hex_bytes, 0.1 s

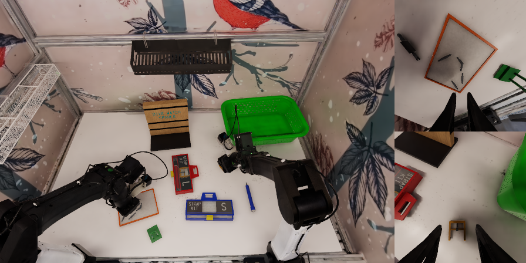R 111 823 522, -34 78 52, 83 -1 56, 56. L -256 804 304, -1 100 2, 75 2 -66, 20. Camera 876, -1 77 63, 100 1 0

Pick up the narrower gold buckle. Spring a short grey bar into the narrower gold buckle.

80080080080080080061D7FD7FF823800800800CD0
